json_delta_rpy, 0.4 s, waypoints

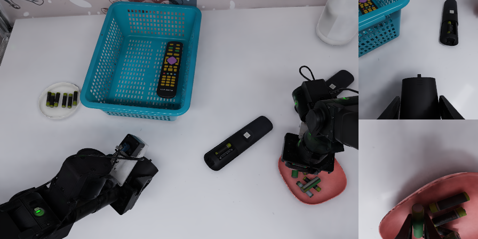R 267 -257 20, -1 0 -100, -26 -97 0, 13. L 223 102 83, 56 -48 -68, -65 -76 1, 49. Camera 10 -15 724, 47 4 -88, 3 -100 -3

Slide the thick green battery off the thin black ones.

{"right": {"position": {"x": -0.5, "y": -0.6, "z": 17.1}, "rotation": {"roll": 0.0, "pitch": 0.1, "yaw": 0.4}, "grip": 0.33}, "left": {"position": {"x": -0.1, "y": -0.1, "z": 0.0}, "grip": 0.53}}
